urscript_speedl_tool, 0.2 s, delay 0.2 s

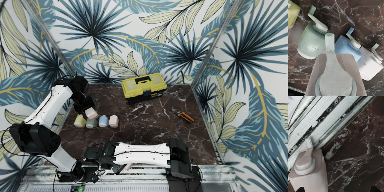R -142 674 96, -9 99 9, -72 -13 68, 75. L -336 607 357, 8 100 -1, 82 -6 58, 53. Camera 801, 1 78 62, 100 -1 0

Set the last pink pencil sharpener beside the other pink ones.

speedl(in_tool([-0.010, -0.019, -0.013, 0.04, -0.04, -0.09]), a=5) # right
rq_move(46) # right
speedl(in_tool([-0.050, 0.138, 0.022, 0.00, -0.01, 0.45]), a=5) # left
rq_move(220) # left
